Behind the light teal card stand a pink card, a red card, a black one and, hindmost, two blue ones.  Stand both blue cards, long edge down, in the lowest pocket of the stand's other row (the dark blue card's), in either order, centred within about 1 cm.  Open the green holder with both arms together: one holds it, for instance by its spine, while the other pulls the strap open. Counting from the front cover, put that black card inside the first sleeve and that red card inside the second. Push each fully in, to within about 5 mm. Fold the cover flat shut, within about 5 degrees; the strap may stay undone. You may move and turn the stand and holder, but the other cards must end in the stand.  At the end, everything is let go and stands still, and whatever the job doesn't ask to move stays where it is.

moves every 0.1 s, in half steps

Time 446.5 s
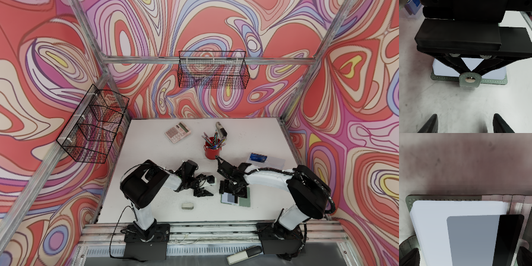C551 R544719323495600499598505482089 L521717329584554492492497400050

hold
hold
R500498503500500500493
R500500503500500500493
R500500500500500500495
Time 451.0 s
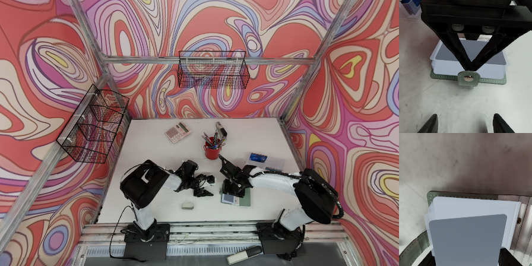C551 R542718324482598504597519482056 L521717329584554492492497400050

R500488497504498538500
R500486497504498538500 L512500499501498494500
R500486497504496538500 L522500498500496490500
R500486497504496535500 L529502498500494487500
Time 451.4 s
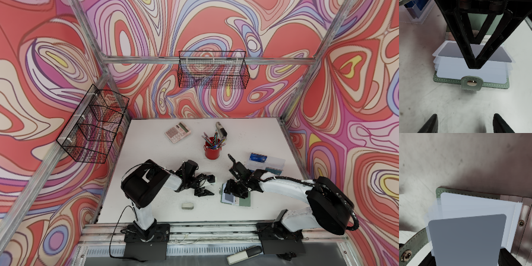C551 R542717324464593508591537482055 L523716329585552493494498400050

R501486494505496532500 L529504495499494488500
R500488497504496528500 L526502498500494487500
R499490496502496519500 L518496501501494489500
R500490497502494516500 L516496501503496490500
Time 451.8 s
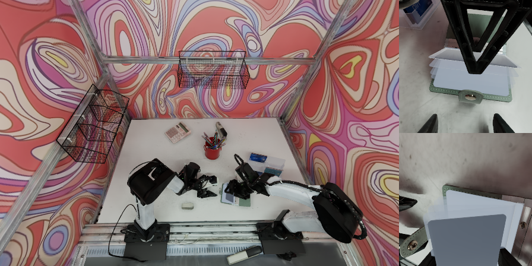C551 R542716324453588510586548483055 L526717329587548495496497400050

R500488497504494518500 L517498499503496490500
R502488496504496522500 L520500497501496489500
R501488494504496522500 L518502496501496492500
R499488496504496515500 L513500497502496493500
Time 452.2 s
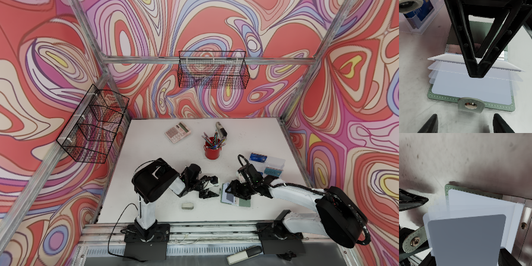C551 R543715324446583511582555483055 L529717329589545496497496400050

R498490497502494509500 L508496501504498495500
R498492497501494504500 L504498499
R499492498501494504500
R499492498501496504500 L500504497
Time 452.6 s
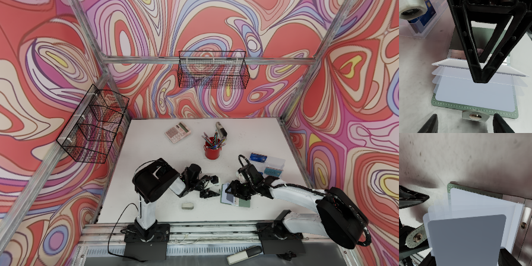C551 R542715323444582510581557484055 L529717329590544497498497400050

R500492500 L500504497
R503494500 L499504496
R501494502 L499502496
R501496502
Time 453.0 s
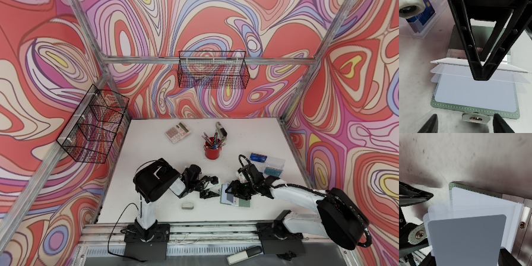C551 R542714323443581510580558485055 L529717329590544497498498400050

hold
hold
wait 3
R504498502503500508500 L501486494
R504496502505500516500 L501472492
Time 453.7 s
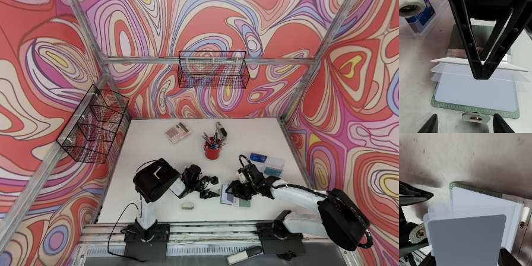C551 R543715323442581510579559485055 L529717328590544497498498400050

R502494503505500516500 L501472492
R495490504507498522500 L505464494
R494490505507498522500 L508470494
R494490505507498525500 L509474493
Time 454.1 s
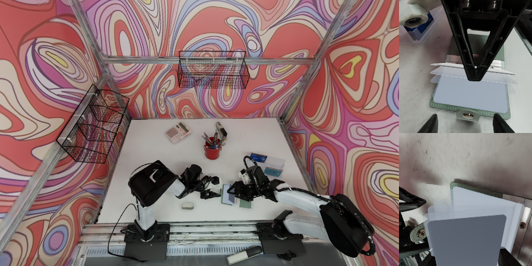C551 R544714323436576512575565485055 L530713327590543497497498400050

R492490503507498522500 L512474496
R492490503508496519500 L514474502
R492490503506496518500 L516472505
R492490503506496518500 L519468508
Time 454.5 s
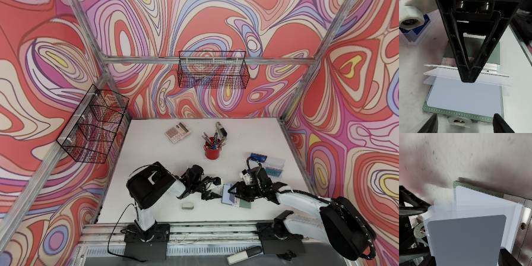C551 R545714323430570513568572486055 L532712325589545496497497400050

R492490503506496518500 L519468508
R492490503505496514500 L515472509
R491492505506496511500 L509476508
R491492505505496506500 L507476509
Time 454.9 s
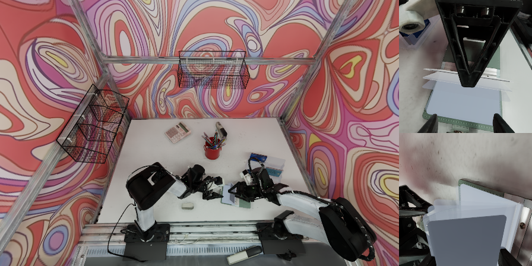C551 R545713323427567514565575487055 L533712325589545496497496400050

R492494503505496506500 L507476509
R492494503504498505500 L507474509
R492494503504498505500 L506478508
R495496504 L504488505
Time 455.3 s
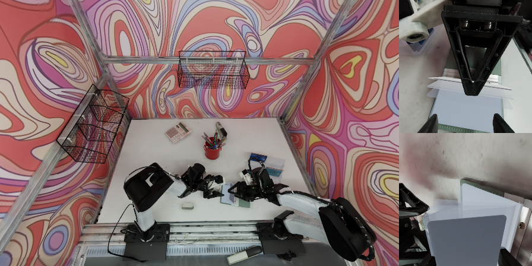C551 R544713323425565514564576489055 L534708326590544497498498400050

R497498502
hold
hold
hold
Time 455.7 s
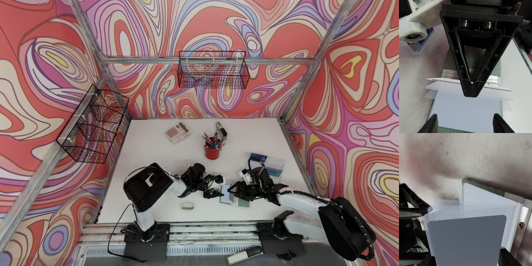C551 R544712323425564514563577489055 L534708326590544497498498400050

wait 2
L509490498500504500500
L516480498500510500500
L525480496500510500500
L526484488499510498500
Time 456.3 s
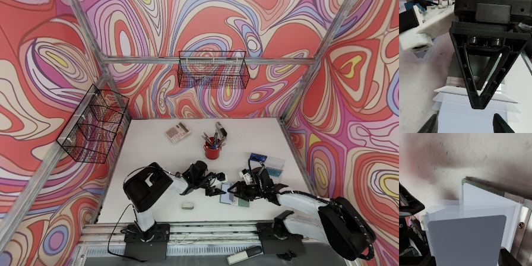C551 R544712323425564514563577489055 L537706328590544496497498400050

L525494480499510498500
L525502480498506501500
L517504486
L509510493
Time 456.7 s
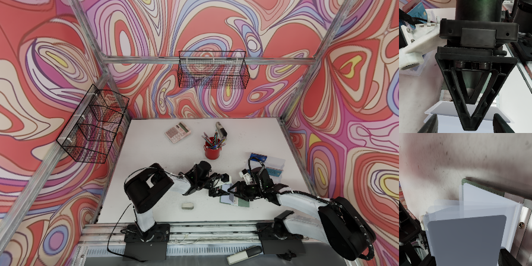C551 R544712323425564514563577489055 L540703326590542493493499400050

L500520497
L499526498
L499528498
L499530498
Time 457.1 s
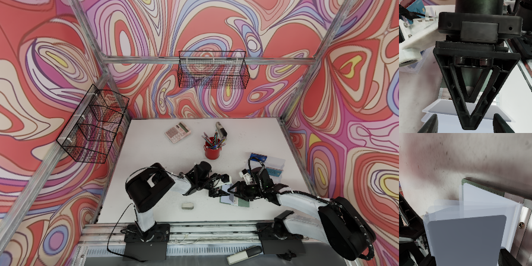C551 R544713323425564514563577489055 L540705325590543493493498400050

L497528500
L493530501
L490534500
L486540498
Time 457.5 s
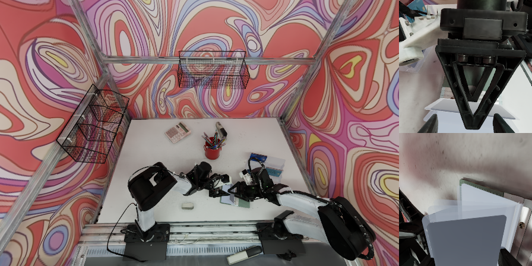C551 R544713323425565514564576488055 L541706326590543493493499400050

R497496502 L484548495
R497496502 L482554494
R497496502 L481554495495500506500
R498496501 L479562493495498509500
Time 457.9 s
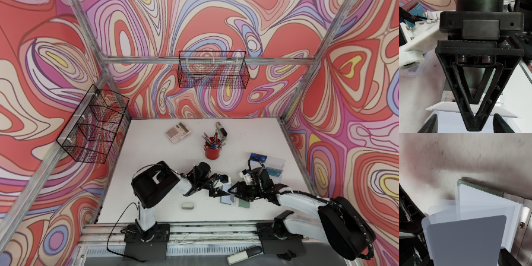C551 R544713323425565514564576488055 L541706326592538492491501400050

R497496502 L478568492493498513500
R497496502 L477574493493496513500
R497496502 L475580491491496517500
R498496501 L474584490490494520500
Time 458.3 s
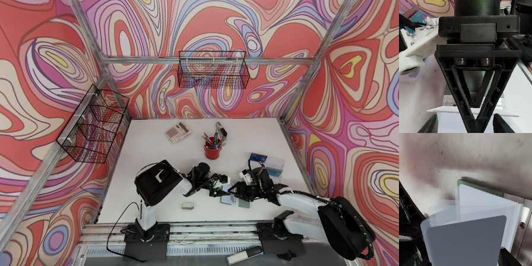C551 R544713323426565514564576488055 L542706326594534491489503401050

R498496501 L471592489487494523500
R497496502 L470592491487492525500
R496496501 L468592492487492525500
R496496501 L468592492486490528500
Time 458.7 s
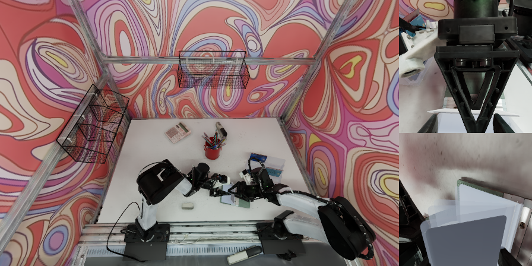C551 R544713323426565514564576487055 L542706326594531490488505401050

R497494502 L468592492486490528500
R498496501 L468592492485490529500
R497496502 L468592492485490529500
R498496501 L468592492486490531500
R498496501 L468592492486490531500
R498496501 L468592492486490531500
R498496501 L468592492486490531500
R498496501 L468592492486490531500
R498496501 L468592492486490531500
R497496500 L468592492486490531500
R497496500 L468592492486490531500
R498496501 L468592492486490531500
R498496501 L468592492486490531500
R498496501 L468592492486490531500
R497496500 L467592493486490531500
R498496501 L467592493486490531500
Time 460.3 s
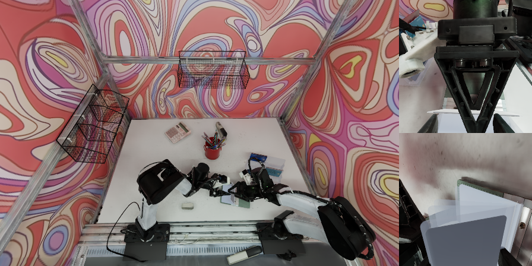C551 R544713323425565514564576488055 L542706326595531490488505401050

R498496501 L468592492486490531500
L467592493486490531500
R498496501 L467592493486490531500
L471578492486490531500
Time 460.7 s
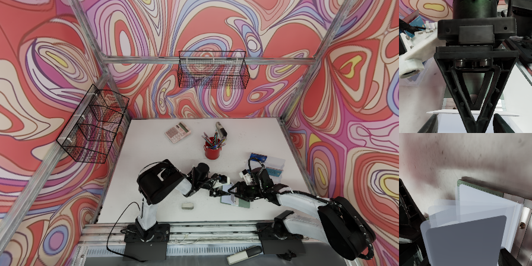C551 R544713323425565514564576488055 L542706326595531490488505401050

L475564491486490531500
L478552492486490531500
L481542492488490530500
L484540492490492526500
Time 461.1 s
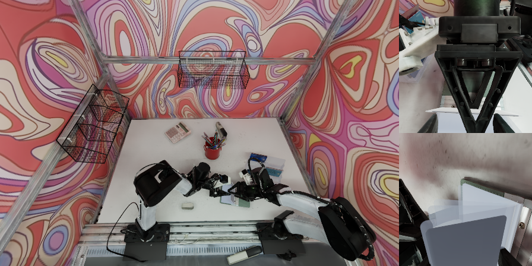C551 R544713323425564514564577491055 L542706326593535491490503401050

L487536493489492521500
L488530494489494519500
L488530494491494517500
L491526495492494516500
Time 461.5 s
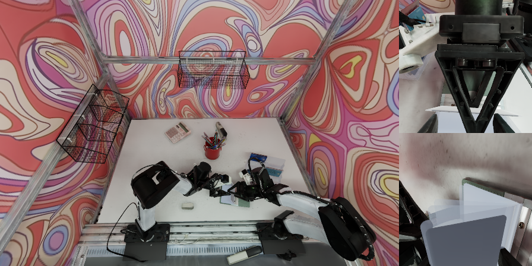C551 R544712323424564514563577490055 L542705326592538492491501400050

L492522493493496513500
R501504502 L495518494493496513500
R501504502 L495512494493496511500
R501504502 L495514494493498511500
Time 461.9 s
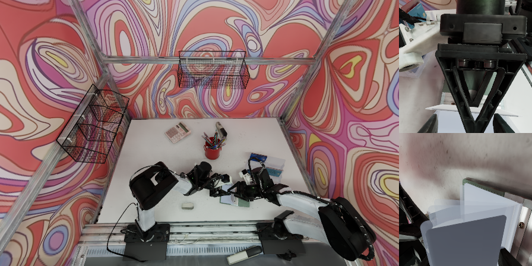C551 R544712323424564514563577489055 L542705326591540493492500400050

R504504502 L497514492495498509500
R503504500 L497516492493498508500
R503504500 L497516492495498506500
R503504500499500496514 L497514492495500506500
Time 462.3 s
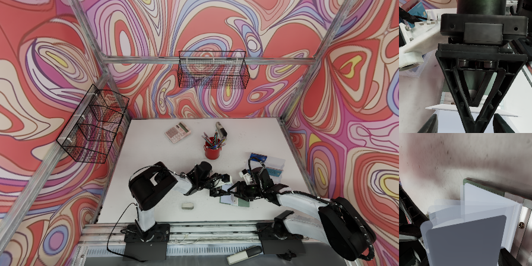C551 R544712323424563514562577489057 L542705326591541493493500400050

R503504500500502497508 L497516492495500506500
R503504500 L497512492
R505508496496502495500 L499504498
R505508494494502495500
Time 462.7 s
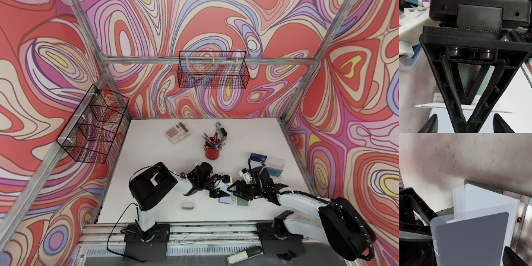C551 R543711324423562515562578491064 L541707325589544493493497400050

R505508494494502495500
R505508494495502496500
R505510494496502495500
R505510494496502495500
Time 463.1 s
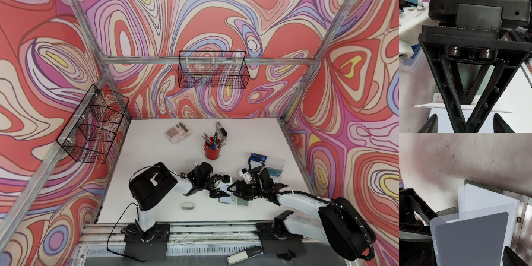C551 R543711324424563516562578490063 L541707325589544493493497400050

R505508494496500495500
R505508494
R504506495
R503504498
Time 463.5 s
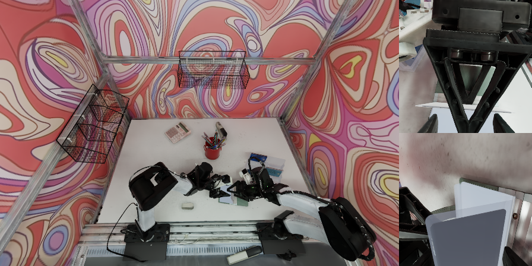C551 R544712323425564515563577489063 L541707325589544493493497400050

hold
hold
hold
hold
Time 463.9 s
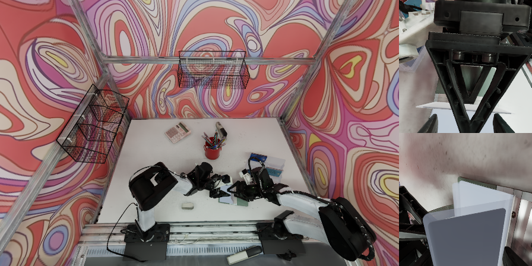C551 R544712323425564514563577488063 L541707325590544493493497400050

hold
hold
hold
hold
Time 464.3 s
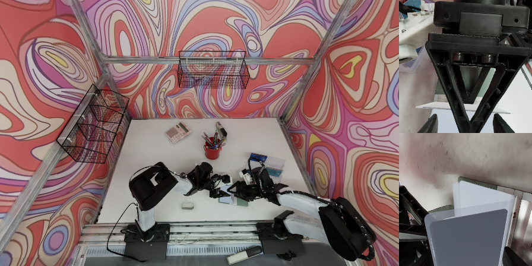C551 R544712323425564514563577489063 L541707325590543492493497400050

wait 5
L500508500
L502516499
L502522499
L502524499
L502514499
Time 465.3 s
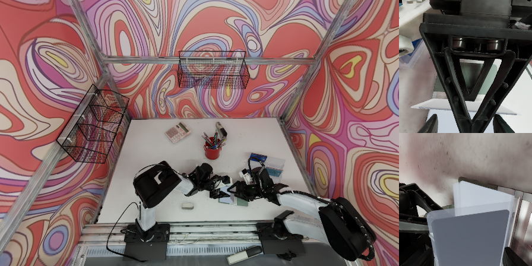C551 R544712323425564514563577489063 L542710325590544492493497400050

L500506497
R497498500498500501508
R496498501498500501508 L498502497
R496496501498502501505 L498504497
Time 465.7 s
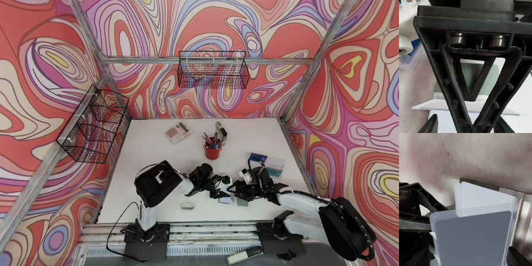C551 R544712324425564515563577490071 L542710326590543492493498400050

R496496501 L496504495
R505486496 L496504495
R512476496 L498502497
R518458496498502497519
